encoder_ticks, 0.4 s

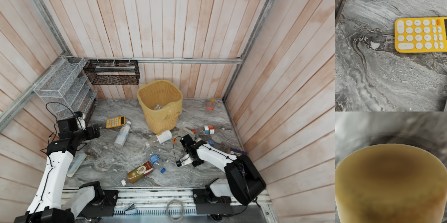R joints 30 77 36 -42 17 -82, 204 -241 25, 22 -19 -96, 92 37 14, 59. L joints 12 56 53 -40 0 0, 292 366 225, 72 14 -68, 20 -98 1, 94. Camera -125 -57 882, 64 -2 -77, -2 -100 1
2387,2926,2453,1566,2236,1115,59,2180,2685,2656,1590,2052,2047,94

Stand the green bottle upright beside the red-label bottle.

2388,2884,2510,1463,2236,1117,54,2180,2685,2656,1590,2052,2047,94
